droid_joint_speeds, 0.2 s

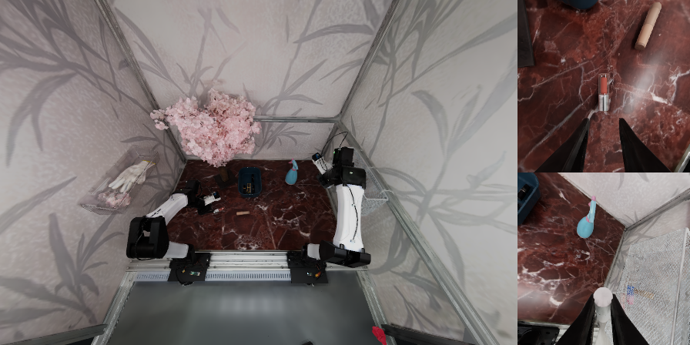R joints -11 77 103 -78 1 -42, 297 -365 352, 60 -14 -79, 36 -83 42, 21. L joints 0 82 49 -45 22 60, 266 237 77, 18 -38 -91, -89 -45 0, 40. Camera -131 -36 899, 64 -2 -77, -1 -100 2

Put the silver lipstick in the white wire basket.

[-0.26, 0.01, 0.11, 0.07, -0.12, -0.08, 0.85, 0.00, 0.00, 0.00, 0.00, 0.00, 0.00, 0.56]
